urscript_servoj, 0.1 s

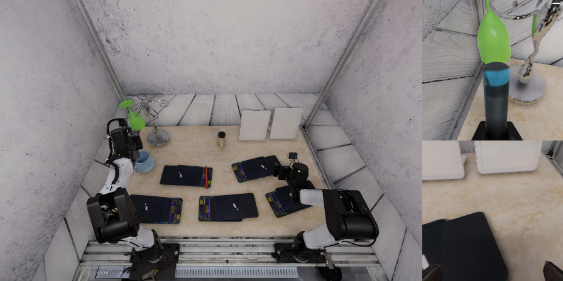R joints -1 89 24 36 4 2, 386 -325 82, 88 -8 -46, -9 -100 0, 91. L joints 18 89 66 -4 1 2, 454 455 237, 85 27 -46, 30 -96 -2, 15. Camera -125 54 891, 65 1 -76, 0 -100 -1
servoj([-0.0215, 1.5462, 0.4259, 0.6237, 0.0612, 0.0275]) # right
rq_move(0) # right
servoj([0.3167, 1.5562, 1.1569, -0.0765, 0.0130, 0.0299]) # left
rq_move(213) # left

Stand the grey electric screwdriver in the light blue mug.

servoj([0.3268, 1.5851, 1.1618, 0.0634, 0.0199, 0.0178]) # left
rq_move(255) # left
